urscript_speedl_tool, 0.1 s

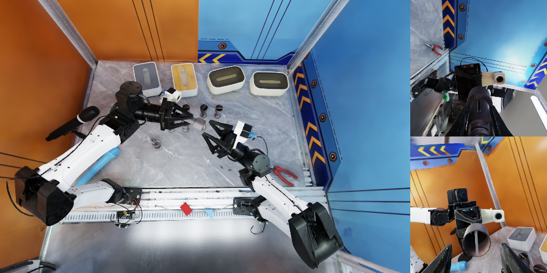R 44 538 216, -80 -36 49, 40 30 87, 58. L -27 532 251, 99 10 -11, 12 -98 18, 26. Camera 849, 5 94 33, 100 -5 0

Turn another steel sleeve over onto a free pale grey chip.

speedl(in_tool([-0.017, 0.004, 0.041, 0.00, 0.00, 0.00]), a=5) # right
rq_move(108) # right
speedl(in_tool([0.002, -0.003, 0.000, 0.00, 0.00, 0.00]), a=5) # left
rq_move(223) # left
